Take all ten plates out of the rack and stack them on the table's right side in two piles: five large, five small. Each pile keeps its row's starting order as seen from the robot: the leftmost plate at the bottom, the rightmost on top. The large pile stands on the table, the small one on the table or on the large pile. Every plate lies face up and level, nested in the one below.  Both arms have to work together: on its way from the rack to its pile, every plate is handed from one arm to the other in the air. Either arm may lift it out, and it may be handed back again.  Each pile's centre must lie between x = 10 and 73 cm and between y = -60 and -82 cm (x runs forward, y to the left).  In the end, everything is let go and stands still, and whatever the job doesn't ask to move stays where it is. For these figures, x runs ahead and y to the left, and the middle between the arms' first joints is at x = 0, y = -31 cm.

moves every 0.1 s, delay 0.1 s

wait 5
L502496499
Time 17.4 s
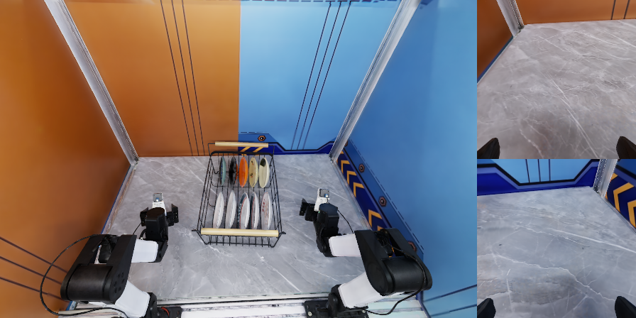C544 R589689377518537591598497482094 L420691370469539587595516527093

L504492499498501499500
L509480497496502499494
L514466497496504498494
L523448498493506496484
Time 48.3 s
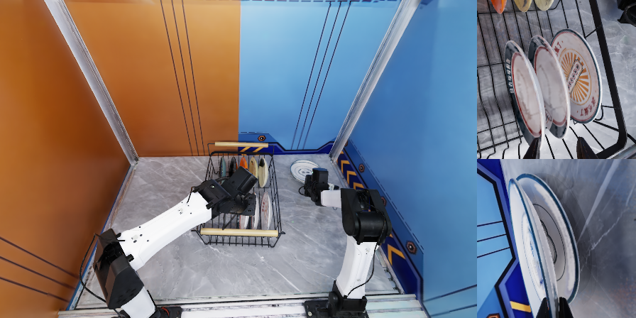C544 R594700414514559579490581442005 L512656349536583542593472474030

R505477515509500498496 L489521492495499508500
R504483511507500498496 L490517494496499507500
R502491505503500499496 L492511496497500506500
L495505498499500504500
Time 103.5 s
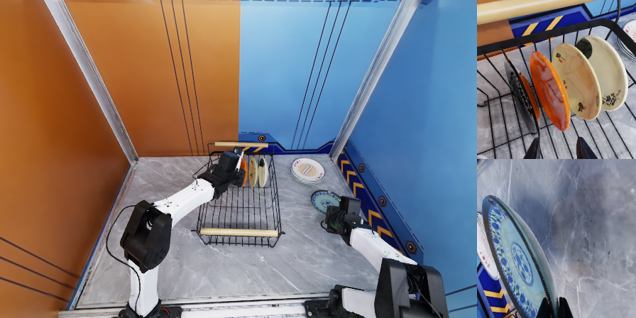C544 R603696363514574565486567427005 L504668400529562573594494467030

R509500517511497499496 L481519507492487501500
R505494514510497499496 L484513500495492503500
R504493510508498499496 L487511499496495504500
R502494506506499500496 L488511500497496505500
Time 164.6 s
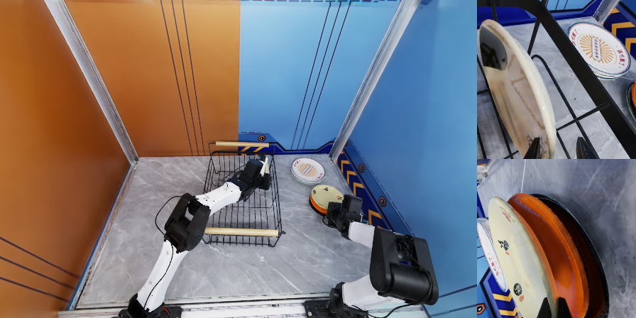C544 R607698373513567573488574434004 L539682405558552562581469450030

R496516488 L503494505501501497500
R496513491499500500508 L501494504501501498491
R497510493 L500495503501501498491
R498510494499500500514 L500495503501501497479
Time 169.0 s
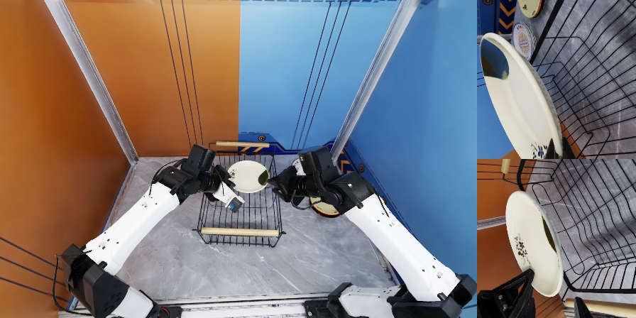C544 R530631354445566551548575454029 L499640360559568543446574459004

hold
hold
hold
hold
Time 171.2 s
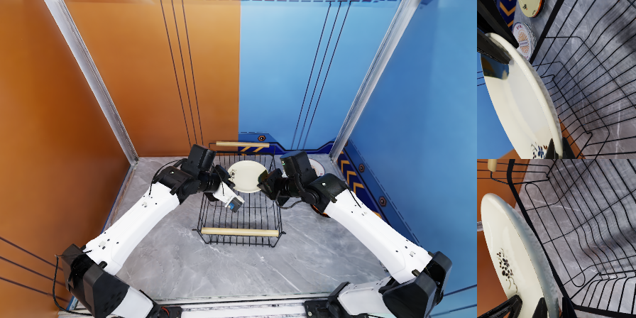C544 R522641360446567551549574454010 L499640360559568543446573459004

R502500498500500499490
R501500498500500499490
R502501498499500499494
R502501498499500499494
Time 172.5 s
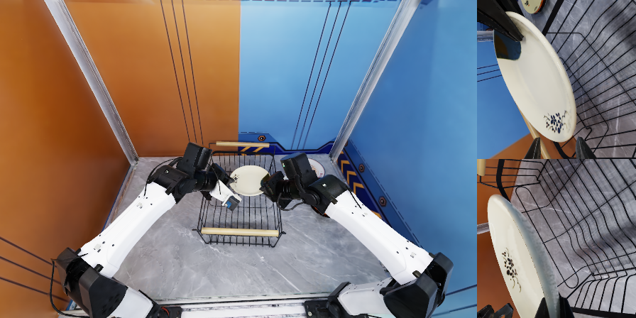C544 R527645359452571551548570448006 L494634359559566546448575459036

R582501509502542502494 L461477462498502501531
R588500510503546502494 L461486462497503502524
R588508509501546501494 L470494467496503503515
R587516508500544500494 L478499473495504503500
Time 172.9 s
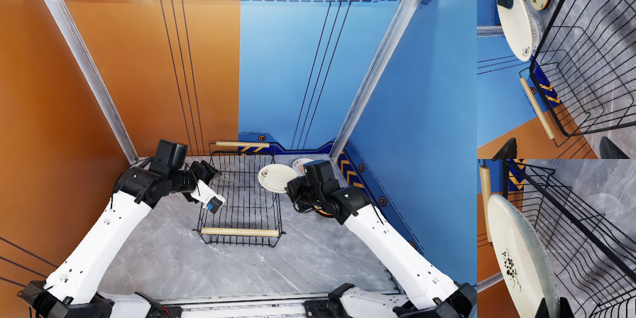C544 R554647361478571567522571433006 L482625351560564549449577461068

R581524508499539500494 L489504479495504503500
R576529508500534500494 L494505485496503502500
R567534510503526500494 L497504487497503502500
R560535512505520500494 L497503488497502502500
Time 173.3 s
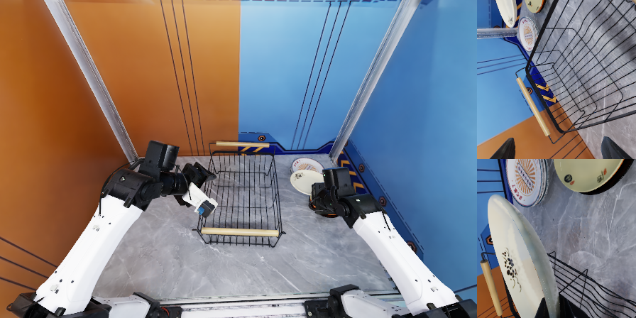C544 R580659362505576565496565424006 L480625349560565546448576460069

R551540515507512500494 L497503489497502502500
R544542519509505500494 L497503489497502501500
R535543522509499500494 L498501491
R529542524509496500494 L498499493
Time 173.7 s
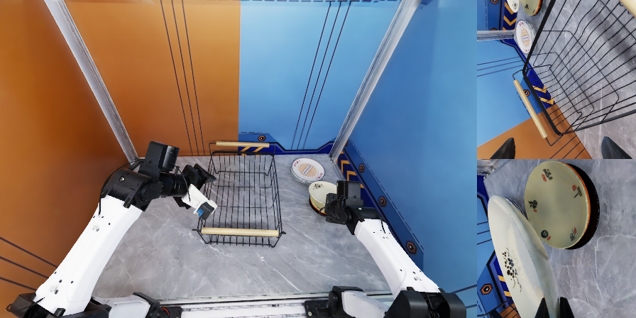C544 R597679362515578561484563424006 L480626347560567544447574459069

R522530525510494499494 L499500497
R519520524511494499494
R513507523511494498494
R509501520511495498494
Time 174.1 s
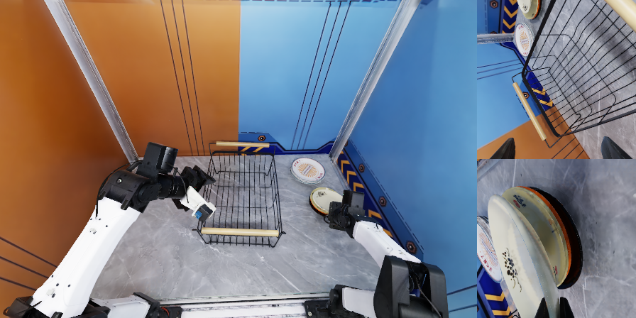C544 R604691364513577562484564425006 L480626346560567543446574459069

R503496516509495498494
R501494513507496499494
R500494510506497499494
R500495509505498500494
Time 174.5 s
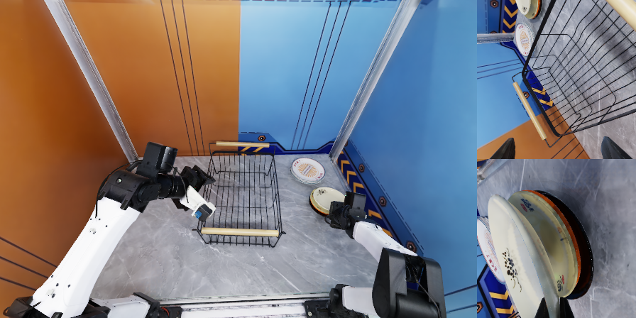C544 R605691367513574566486567427006 L480625346560567543446574459069

R500496508504498500494
R500497507504498500494
R500497506503498500494
R500498504
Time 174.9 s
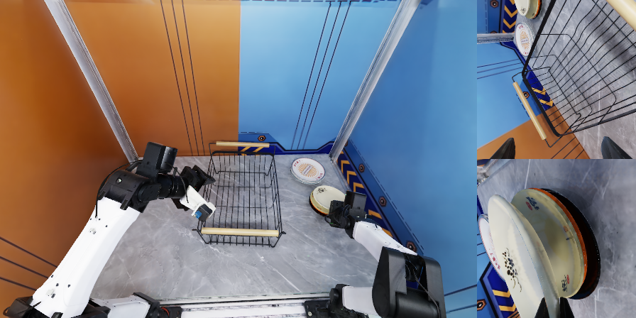C544 R605691368512572568487569429006 L480625346560567543446574459069

R500499502
hold
hold
hold
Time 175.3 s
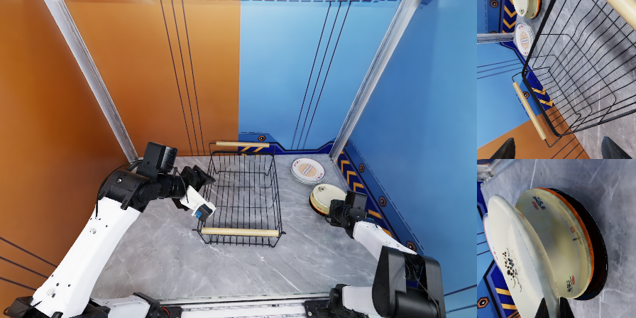C544 R605690369512571569487570430006 L480626346560567543446574459069

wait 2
R501507502501500499494
R503513506
R504520509503499498494
R505520513505499498494
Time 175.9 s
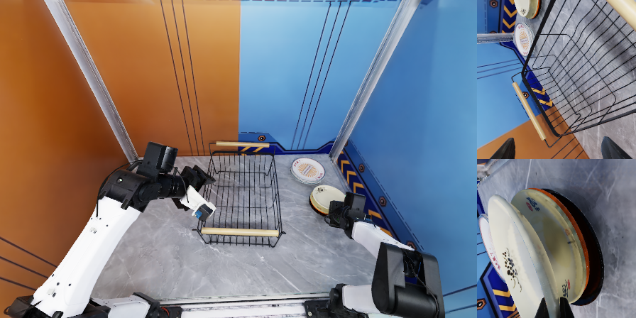C544 R606695369512572568488569429006 L480626346560567543446574459069

R503515509506499498494
R501508507507500498494
R499503503505500498494
R498504501503500499494
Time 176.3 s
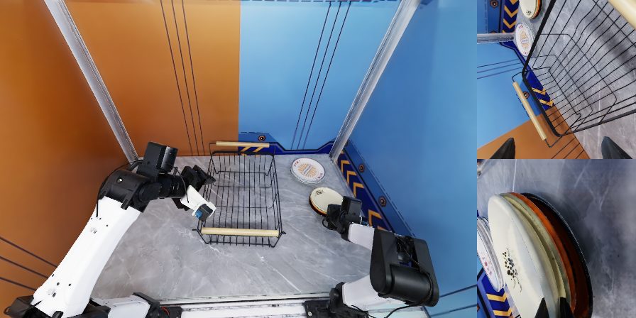C544 R606700371513569571489572432006 L480626346560567543446574459069

R498504500501500499505
R498504499
R498504499499500500514
R498504498499500500510
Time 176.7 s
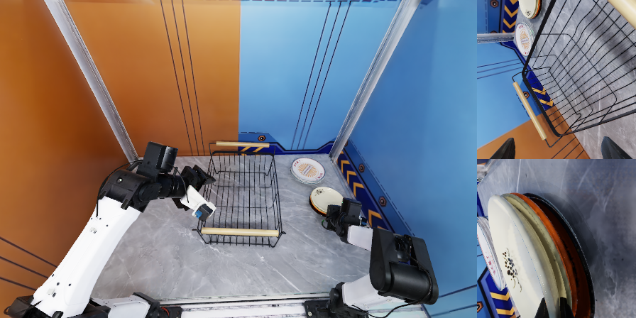C544 R606700371513567573489574434010 L480626346560567543446574459069

R498505497498500501506
R497509495496500501500
R497506491496500501500
R496503486496500501500
R494497478496500501500
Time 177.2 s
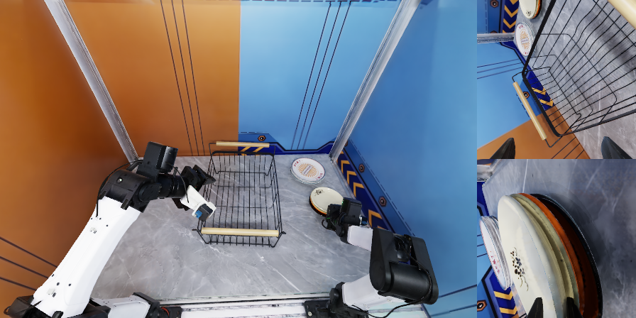C544 R607699372513566574490575435016 L480626346560567543446574459069

R492491470496500501500
R493481469496500501512
R495471473497500501512
R497460478497499501530
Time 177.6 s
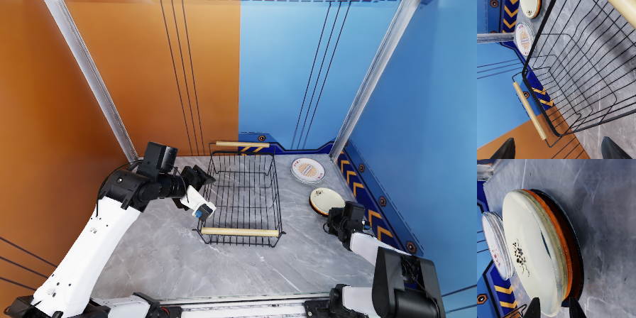C544 R604693364513566574490576435027 L480626346560567543446574459069

R498454480496500501524
R500453485496500501532
R499457486497499501520
R499473486495499502510
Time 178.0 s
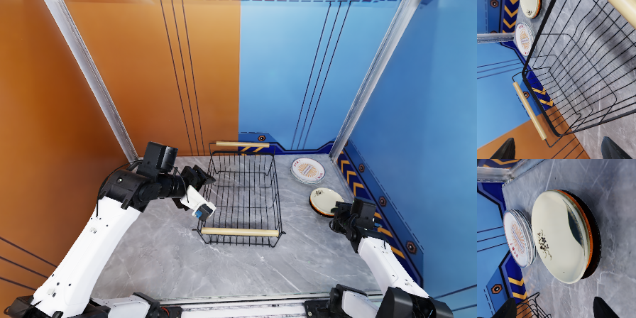C544 R605678360515565575490576436069 L480626346560567543446574459069

R498483488495499502500
R497489492496499502500
R498490495
R500489498
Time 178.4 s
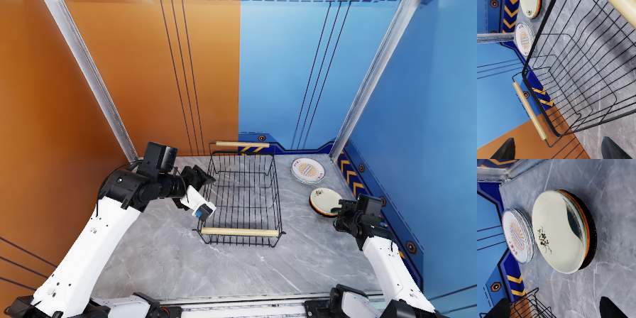C544 R604677357513570571489572431070 L480626346560567543446574459069

R501487500
R501486501503500499500
R501485502503500499500
R501487502503500499500
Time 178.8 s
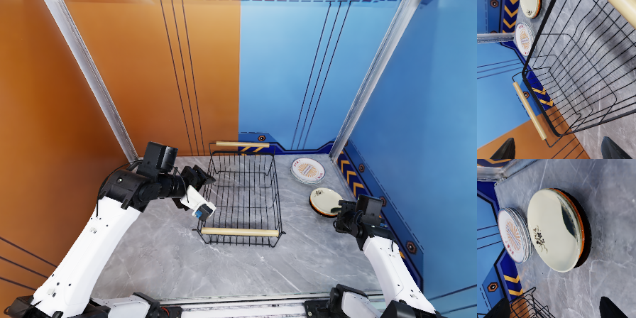C544 R604676357513569571489572431070 L480626346560567543446574459069

R501492502
R501498500
hold
hold
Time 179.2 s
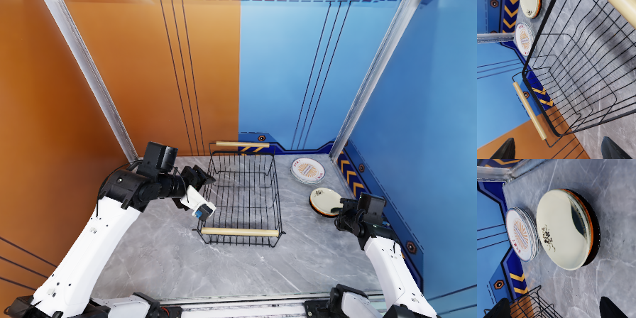C544 R605674357513568572489573433070 L480626346560567543446574459069

hold
hold
hold
hold
